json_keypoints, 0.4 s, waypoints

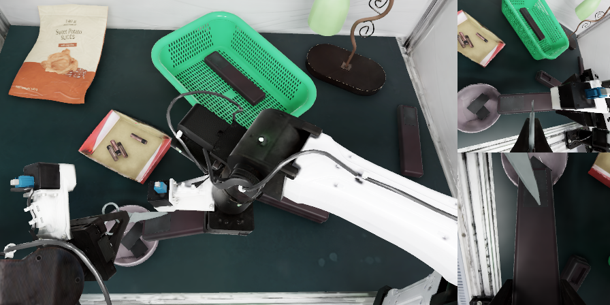R 169 -4 176, -1 22 -98, 100 1 -1, 46. L 134 132 256, 68 -44 -58, -6 -83 55, 4. Camera -7 6 728, 47 -5 -88, -1 -100 5
{"right": {"points": [169.5, -30.3, 293.6, 135.3, -4.9, 176.6, 201.7, -4.1, 176.2]}, "left": {"points": [51.9, 184.9, 326.3, 133.2, 122.5, 262.8, 134.7, 142.1, 249.8]}}

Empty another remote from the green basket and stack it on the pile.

{"right": {"points": [165.8, -28.0, 289.2, 156.3, 1.8, 172.9, 176.3, 1.8, 173.0]}, "left": {"points": [40.2, 184.3, 312.5, 128.4, 131.0, 250.1, 128.3, 147.6, 239.0]}}
